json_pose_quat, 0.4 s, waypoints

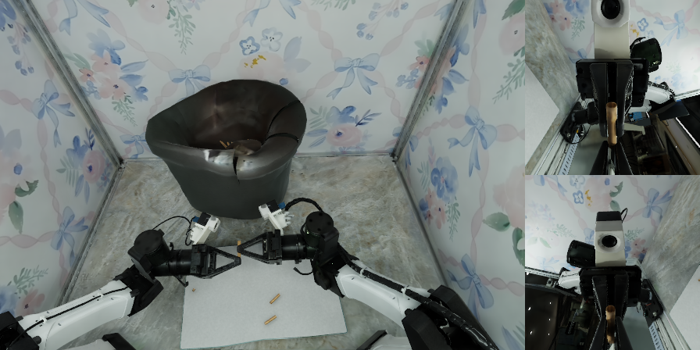R 205 0 251, -2 100 -2, 29 -1 -96, 6. L 180 19 243, 2 -100 0, -30 0 95, 5. Camera -115 -73 876, 66 3 -75, 0 -100 -4
{"right": {"position": [0.205, 0.000, 0.251], "rotation": [0.694, -0.705, -0.109, -0.095], "gripper": 0.006}, "left": {"position": [0.180, 0.019, 0.243], "rotation": [0.698, 0.700, -0.102, 0.112], "gripper": 0.005}}

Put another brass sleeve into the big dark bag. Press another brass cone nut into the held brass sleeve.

{"right": {"position": [0.194, -0.001, 0.248], "rotation": [0.693, -0.706, -0.124, -0.074], "gripper": 0.000}, "left": {"position": [0.193, 0.021, 0.251], "rotation": [0.699, 0.696, -0.094, 0.136], "gripper": 0.001}}
